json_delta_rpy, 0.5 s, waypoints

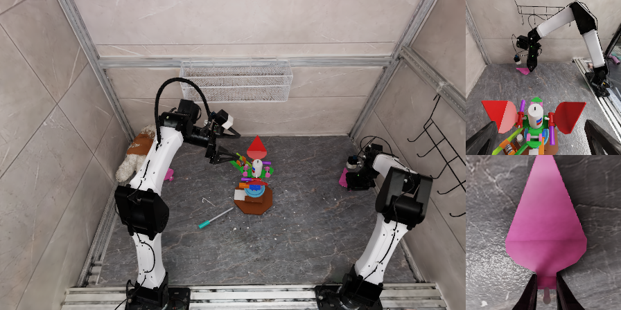R 415 -461 19, 14 0 -99, -1 -100 0, 20. L 378 53 342, -8 -95 -29, -100 8 3, 91. Camera -122 67 897, 64 -1 -77, -1 -100 0

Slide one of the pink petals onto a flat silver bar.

{"right": {"position": {"x": -8.0, "y": 41.8, "z": 53.2}, "rotation": {"roll": 4.3, "pitch": -6.2, "yaw": 7.4}, "grip": 0.05}, "left": {"position": {"x": -44.2, "y": -14.8, "z": 2.4}, "rotation": {"roll": 3.4, "pitch": -2.7, "yaw": -0.9}}}
